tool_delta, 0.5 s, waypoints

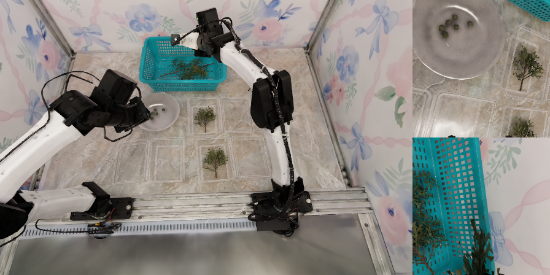R -35 633 750, -34 56 76, 10 -78 62, 18. L -195 618 396, 24 83 50, 87 -41 26, 37. Camera 838, 0 89 46, 100 0 0

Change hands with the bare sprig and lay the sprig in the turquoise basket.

R465458565501482486482 L507502491503492501495
